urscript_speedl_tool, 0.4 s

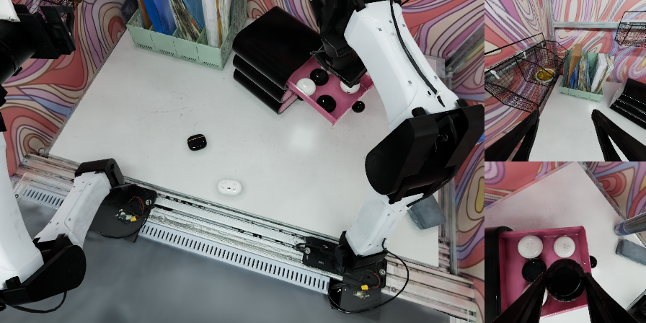R 248 484 432, 45 85 27, 62 -7 -78, 50. L -330 309 402, 4 27 96, 100 0 -4, 72. Camera 696, 0 92 39, 100 0 0

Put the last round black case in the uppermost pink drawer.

speedl(in_tool([-0.026, 0.002, 0.050, -0.01, -0.02, -0.01]), a=5) # right
rq_move(185) # right
speedl(in_tool([0.000, 0.000, 0.000, 0.00, 0.00, 0.00]), a=5) # left
rq_move(63) # left
